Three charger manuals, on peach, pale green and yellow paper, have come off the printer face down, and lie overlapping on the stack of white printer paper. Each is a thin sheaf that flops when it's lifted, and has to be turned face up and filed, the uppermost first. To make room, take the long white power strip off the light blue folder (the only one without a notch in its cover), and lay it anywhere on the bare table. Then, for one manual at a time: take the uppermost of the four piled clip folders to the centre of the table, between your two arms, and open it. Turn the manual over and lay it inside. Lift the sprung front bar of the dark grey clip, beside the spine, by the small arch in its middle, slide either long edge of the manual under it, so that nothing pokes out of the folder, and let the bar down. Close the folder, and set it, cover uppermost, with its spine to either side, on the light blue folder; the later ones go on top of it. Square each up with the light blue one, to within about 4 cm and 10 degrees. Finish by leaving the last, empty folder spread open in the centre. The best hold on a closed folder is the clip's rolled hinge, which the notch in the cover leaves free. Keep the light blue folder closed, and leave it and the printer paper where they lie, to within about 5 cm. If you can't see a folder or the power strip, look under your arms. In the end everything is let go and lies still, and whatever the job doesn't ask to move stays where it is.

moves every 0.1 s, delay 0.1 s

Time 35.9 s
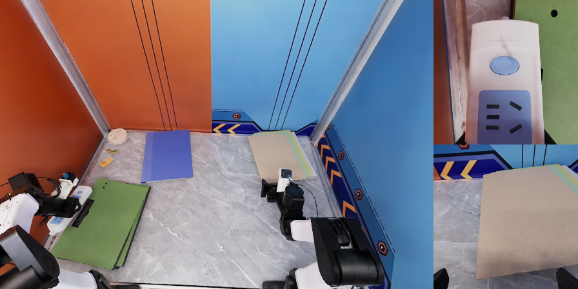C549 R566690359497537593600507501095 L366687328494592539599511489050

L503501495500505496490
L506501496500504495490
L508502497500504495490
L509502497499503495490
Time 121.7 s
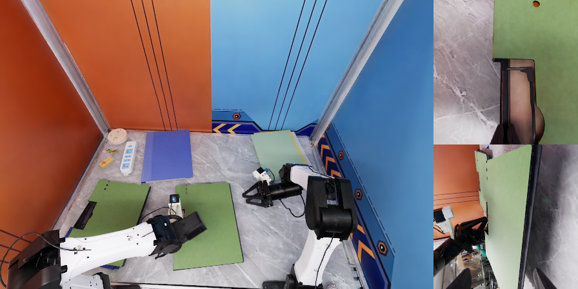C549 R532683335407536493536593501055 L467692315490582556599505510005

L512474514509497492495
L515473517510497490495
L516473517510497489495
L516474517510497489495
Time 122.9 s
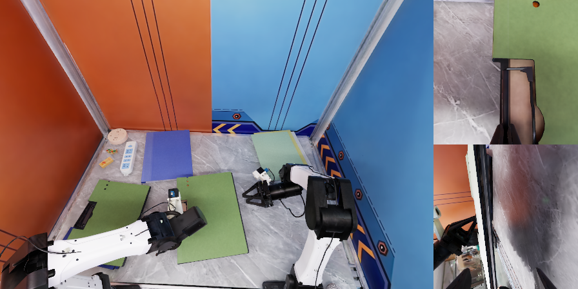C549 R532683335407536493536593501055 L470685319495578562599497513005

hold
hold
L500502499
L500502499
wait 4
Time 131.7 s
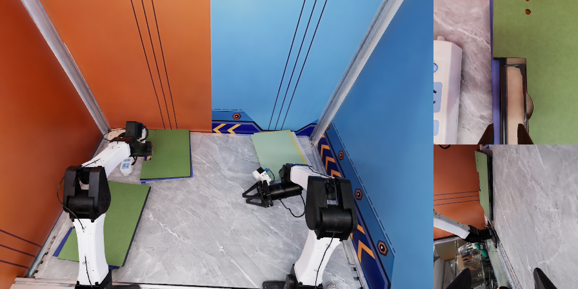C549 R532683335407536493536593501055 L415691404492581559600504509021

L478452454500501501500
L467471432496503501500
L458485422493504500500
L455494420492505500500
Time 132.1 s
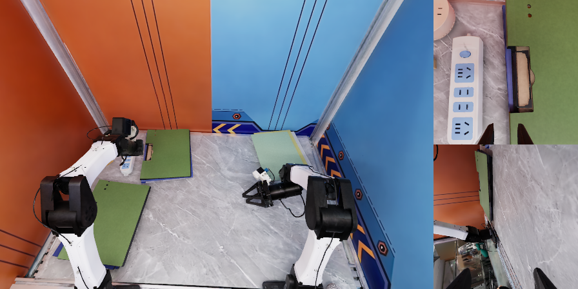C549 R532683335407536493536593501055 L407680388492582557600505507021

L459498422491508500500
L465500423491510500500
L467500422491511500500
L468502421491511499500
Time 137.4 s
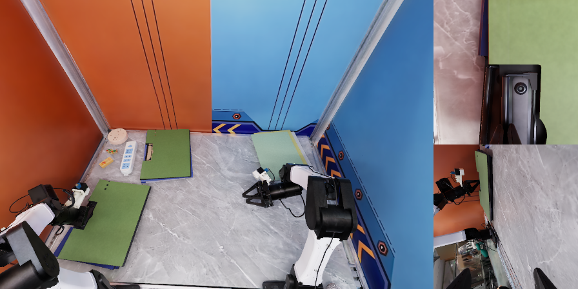C549 R532683335407536493536593501055 L371702327494592539599511490006

L500501499500500500495
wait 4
R484509502 L500487500500500498495
R467518505500498500500 L500474500499500496495
R453525507 L500461501499500494495
R447526511502498501500 L500451504501500494495
R465518514 L504450503501500493495
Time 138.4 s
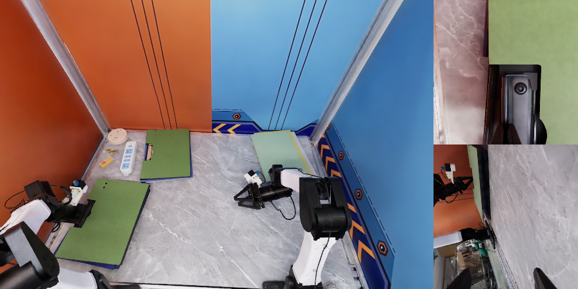C549 R520690334408536488537593501055 L370695328496593537599509490006

R483509516502502502500 L508451499501500491495
R495503515502503502500 L514461497501500491495
R499503510 L517471497502500492495
R500501508 L522482497502500494495
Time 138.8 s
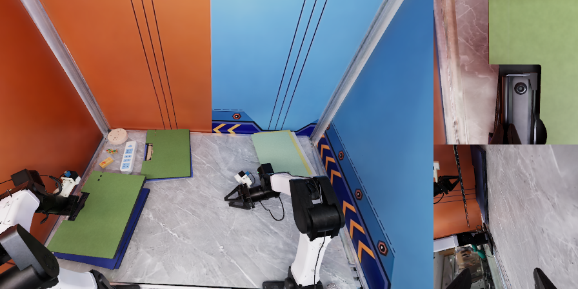C549 R515692336407536489536593502055 L370685328499593536599505490006

R500501506 L524485499503499495495
R500502504 L538486502504497496495
R500502503 L553490503504495496495
L566493503503493495495
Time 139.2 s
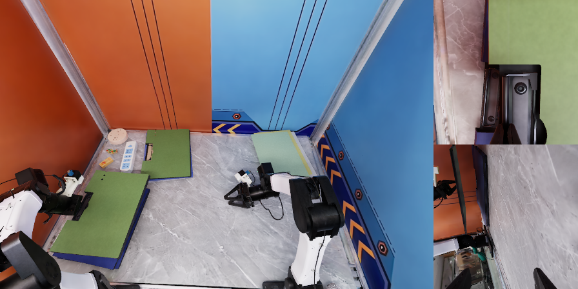C549 R515692338407535490535594502055 L380684328502593536599502490006

L567492505504490496495
L567493506504487497495
L567494507505485497495
L565497506504484498495
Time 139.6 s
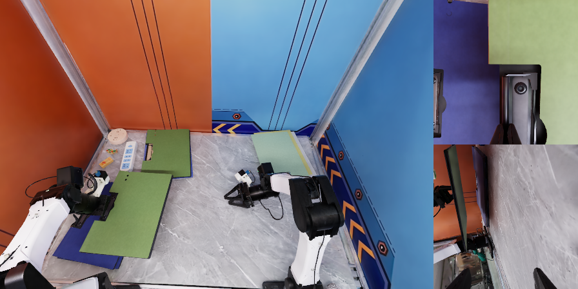C549 R515692338407535490535594502055 L406684328503593536600500491006

L562499506505483498495
L559501506505483498495
L556503506506483498495
L554507505506485498495
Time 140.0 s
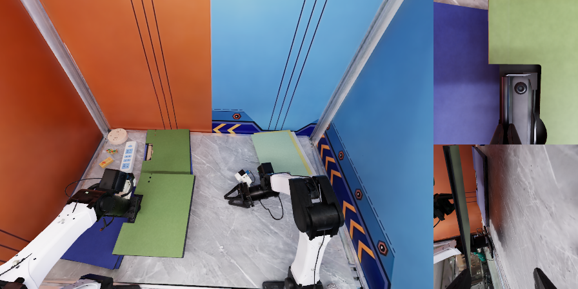C549 R515692338407535490535594502055 L429687326502593536600500496006

L554511504505486499495
L552514503505488499495
L552515505506489499495
L541516508507490498495
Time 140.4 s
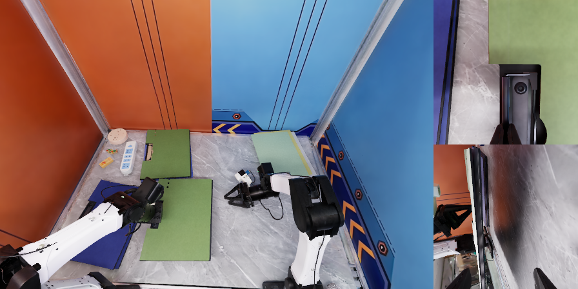C549 R515692338407535490535594502055 L447695322498594534600502499006

L533516511508490497495
L519517514509491496495
L509522514508493497495
L503518512506495499495
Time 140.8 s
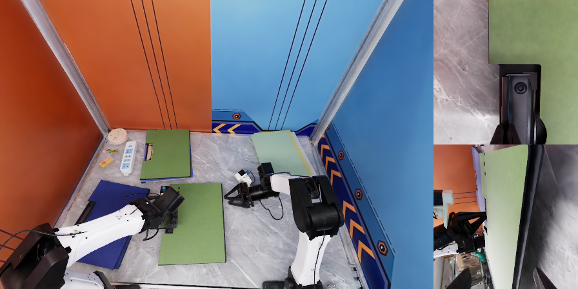C549 R515692338407535490535594502055 L455704322497594535600502504006

L503511512505497501495
L505503514505497501495
L504503511504498502495
L503501508502498501495
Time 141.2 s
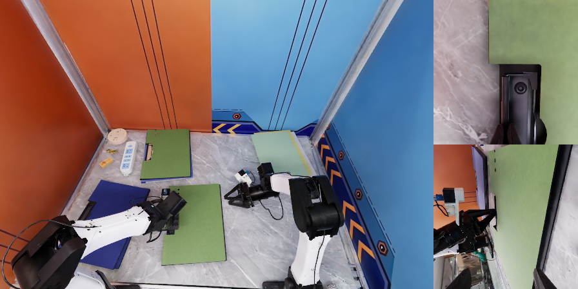C549 R515692338407535490535594502055 L455708323494593537600504506006

L502500506
L500500504
L500500503
L500500503
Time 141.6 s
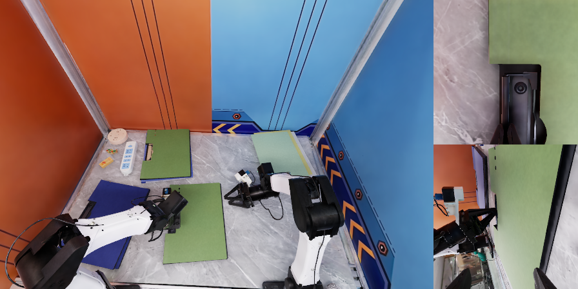C549 R515692338407535490535594502055 L456708324494593537600504507006

L500500503
L499500502
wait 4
R497507500
R494513500
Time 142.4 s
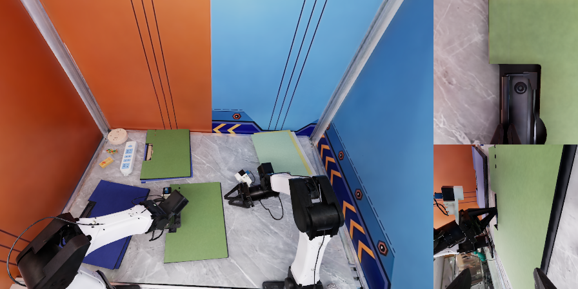C549 R515692338407535490535594503055 L456708325494592538600503508006

R494513499
R494515498
R493514498
R491514498
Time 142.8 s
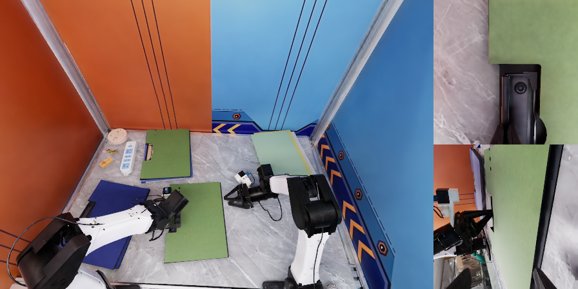C549 R515696339407535492535594503055 L456708325494592538600504508006

R492512498
R491509497
R491507497
R489507496
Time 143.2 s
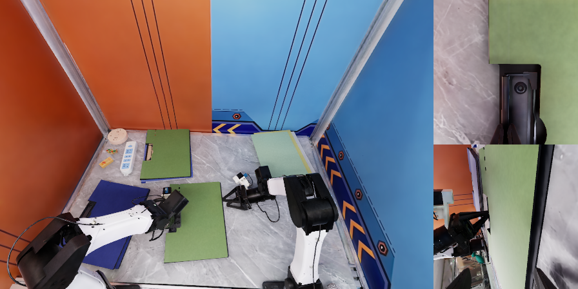C549 R513699338407535491534594502055 L456708325494592538600504508006

R489507497
R490507498
R493506498
R496505498
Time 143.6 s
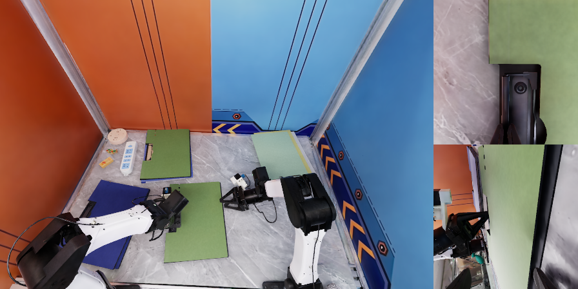C549 R511700338406534491534594502055 L456708325493592538600504508006

R497505498
R497504497
R497505497
R498504497
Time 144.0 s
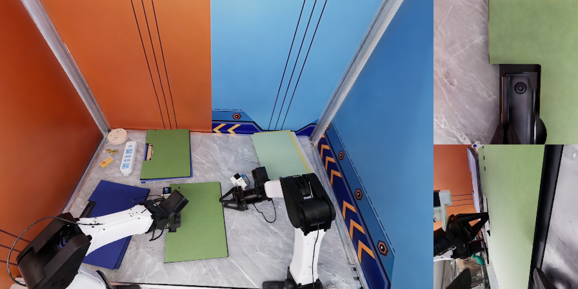C549 R510700338406534491534594502055 L456708325493592538600504508006

R499503499
R500502500
hold
hold
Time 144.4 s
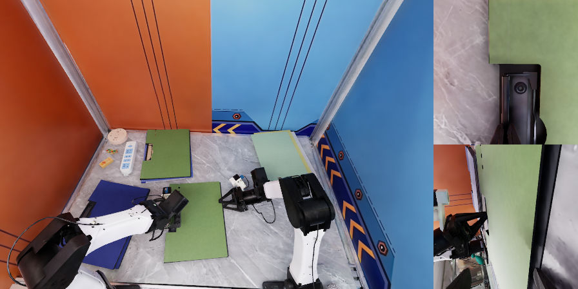C549 R510701338407535491535594501055 L456708325493592538600504508006

hold
hold
R499502500
R497505500
R494504499
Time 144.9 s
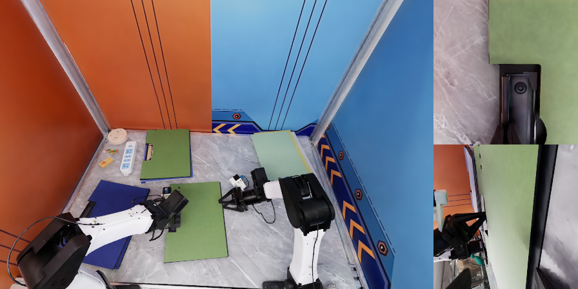C549 R510701338407535491535594501055 L456708325493592538600504508006

R491504499
R488504498
R486503496
R488495496 L504501500
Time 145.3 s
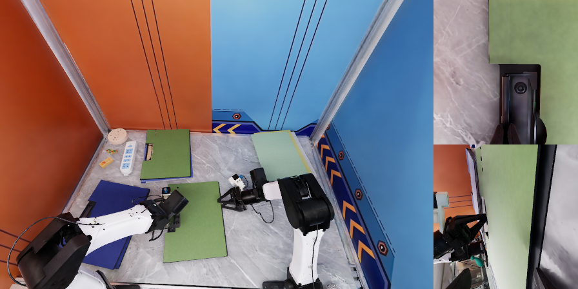C549 R508701338406534492534594502055 L454708325490592538599507510006

R490486495 L506501500500502498495
R491477495 L508501500500503497495
R491468495 L508501500500503497495
R488465494 L508501500500503497495
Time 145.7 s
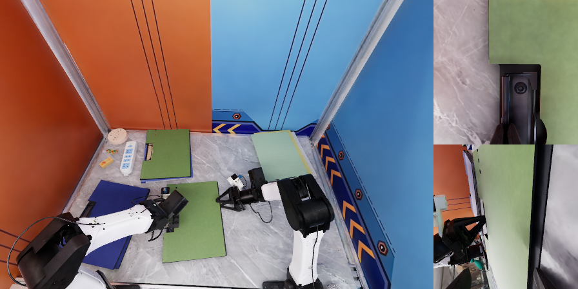C549 R506700338408537492537593499055 L454708325490592538599507509006

R486465497 L507500500500501497495
R489472500502499503500 L505500500
R494478504
R498482507503501502500
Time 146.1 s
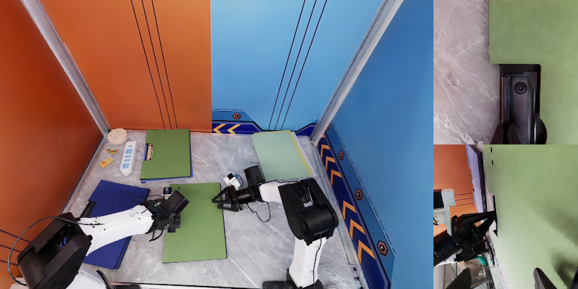C549 R503695335408537489537593498055 L455708325492592539600506506006

R498483507504501502500
R498483507505500502500
R498483507505500503500
R499484507505500502500
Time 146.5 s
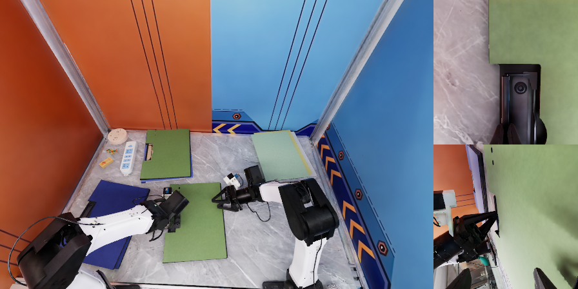C549 R503694336407537490537593498055 L456708325492592539600506507006

R499489505503500502500
R500494502
hold
hold
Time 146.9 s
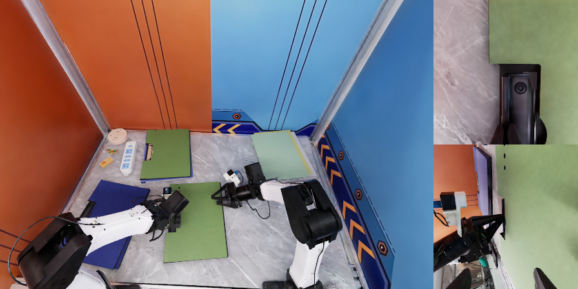C549 R503691337407536491536593501055 L456708325492592539600505508006

hold
R513499501
R522498502
R528497502
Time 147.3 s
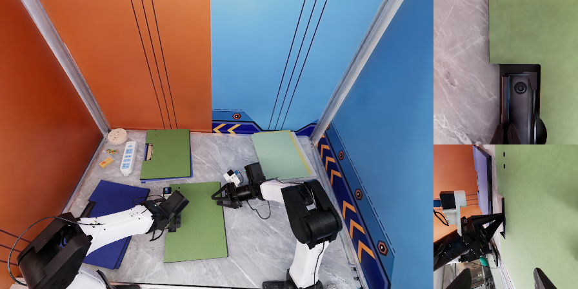C549 R505690337407536491536593500055 L456708325492592539600505508006

R527498501
R521500496
R516502494
R512503494
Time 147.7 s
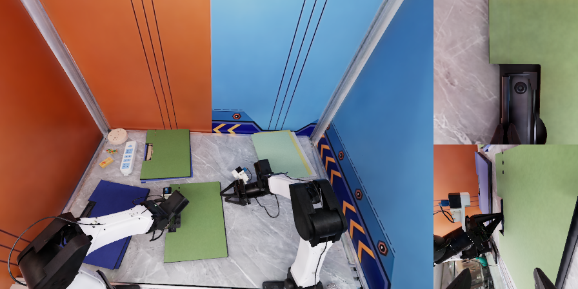C549 R512688339407536493536593502055 L456708325492592539600505508006

R510507494
R508511495497499500500
R507514495497499500500
R508516497497499501500
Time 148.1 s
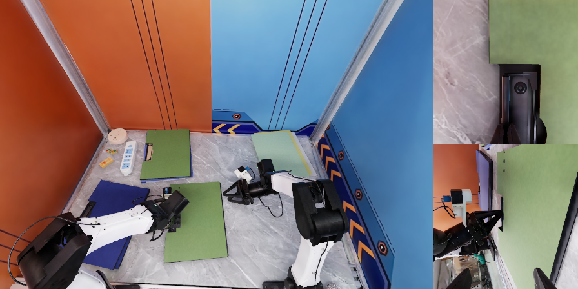C549 R514688339407536493536593505055 L456708325492592539600505508006

R508517497496499501500
R506514497496499501500
R504510497497499501500
R502507497497499501500
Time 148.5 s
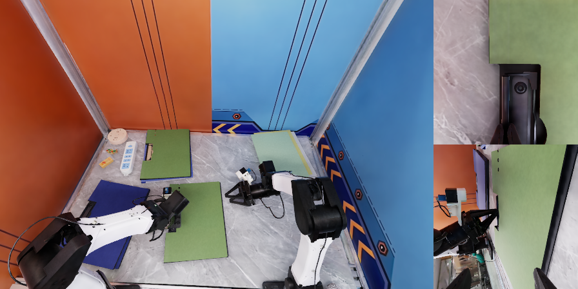C549 R516690339407536492536593504055 L456708325492592539600505508006

R502507498497500501500
R502507498496500501500
R502508498496500501500
R501507498497500500500
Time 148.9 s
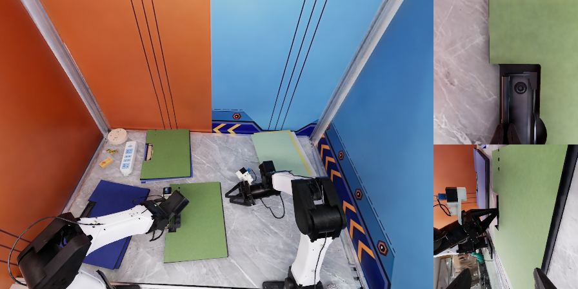C549 R516691339407536491535593504055 L456708325493592539600505508006

R501505498
hold
hold
hold
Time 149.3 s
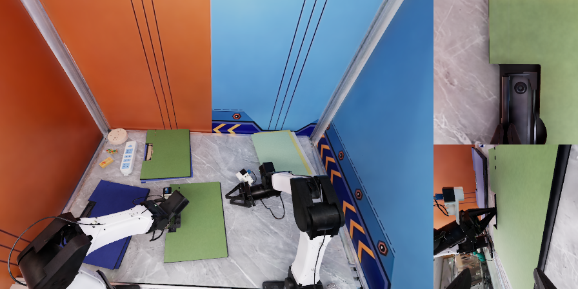C549 R517692338407536491535593503055 L456708325493592538600505508006

R495507499
R490514499
R490514498
R489517497
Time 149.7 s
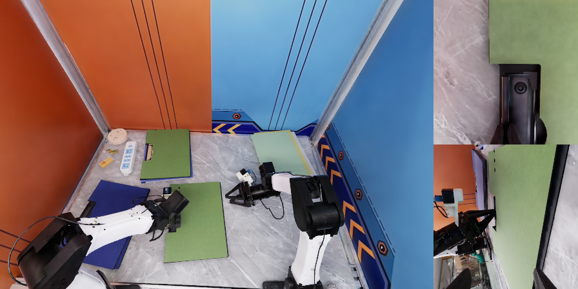C549 R516694339407535492535594503055 L456708325493592538600505508006

R488515497
R488515497
R489513497
R490510498
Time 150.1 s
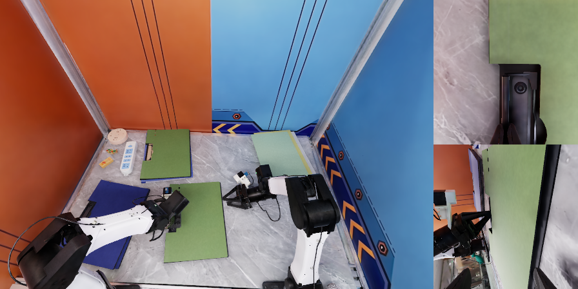C549 R513698339407535491535594502055 L456708325493592538600505508006

R489509498
R489508497
R488509496
R490509496
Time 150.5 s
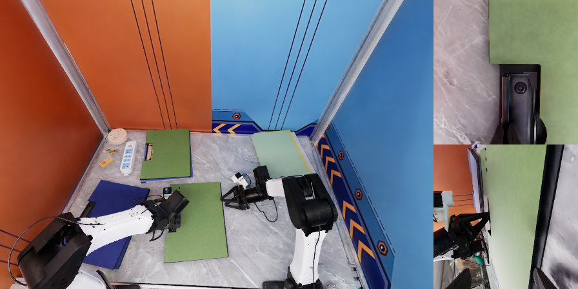C549 R511699338407534491534594502055 L456708325493592538600505508006

R493508497
R495507498
R497506498
R497506497
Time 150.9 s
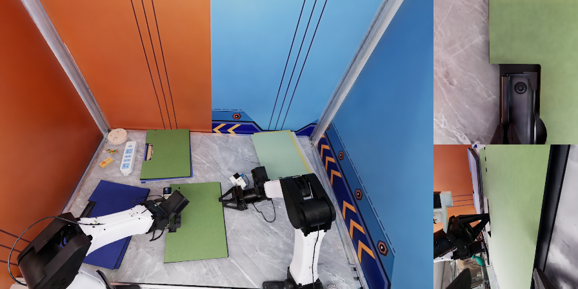C549 R510699339406534492534594502055 L456708325493592538600505508006

R497506496
R497506496
R498505497
R499504499
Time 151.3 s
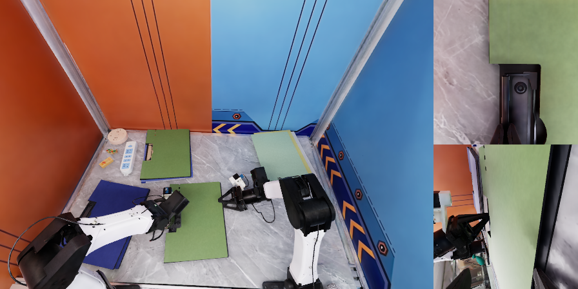C549 R509700338406534491534594501055 L456708325493592538600504508006

R500503501
R501503500
R500502500
R500502500
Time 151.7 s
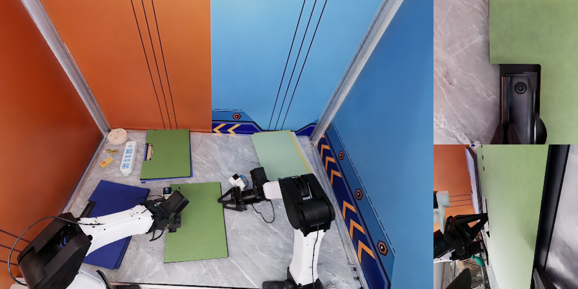C549 R509700338407535491535594502055 L456708325493592538600504508006

R501502500
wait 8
R499503500
R497505500
R494505499
R491504499
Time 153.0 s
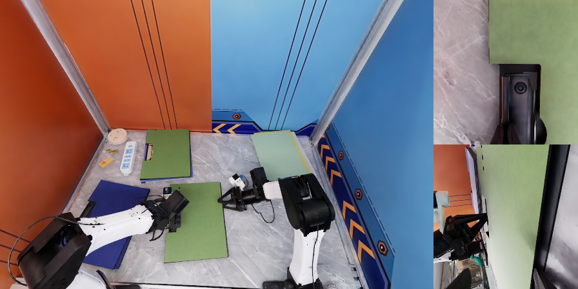C549 R509700338407535491535594502055 L456708325493592539600505508006

R488504498
R486503497
R488495496
R491486496
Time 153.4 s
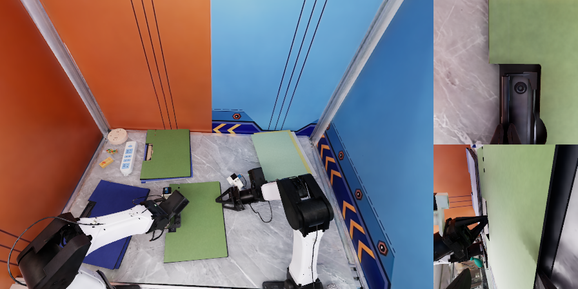C549 R506700338407535492535594503055 L456708325492592538600505508006

R494478496
R494469496
R490465496
R486462498500499504500
